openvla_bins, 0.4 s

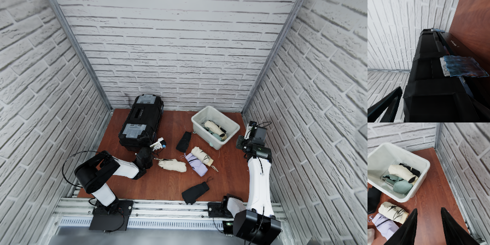R 330 104 782, 18 -5 98, 96 23 -16, 45. L -234 91 887, -21 -72 66, 9 66 74, 94. Camera 915, 3 -63 -78

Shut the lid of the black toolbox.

128 128 128 128 128 128 123 133 151 109 128 127 129 255
